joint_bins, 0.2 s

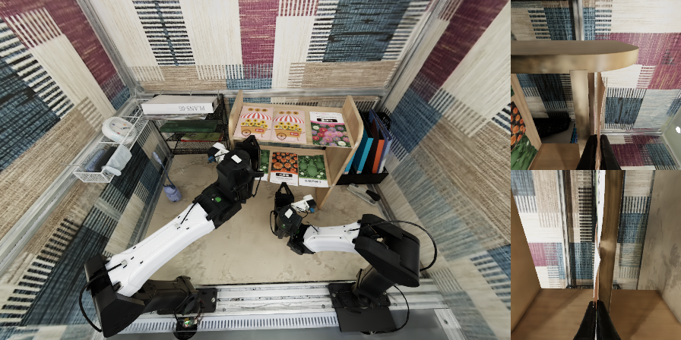R joints 57 100 43 61 66 86, 347 -60 215, 99 -16 1, 1 -1 -100, 2. L joints -47 80 77 6 -38 -88, 372 62 435, 99 -16 2, -2 0 100, 2. Camera -41 58 799, 63 -1 -78, -3 -100 -1

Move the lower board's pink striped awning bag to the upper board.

128 128 128 128 128 128 0 128 128 128 128 128 128 0
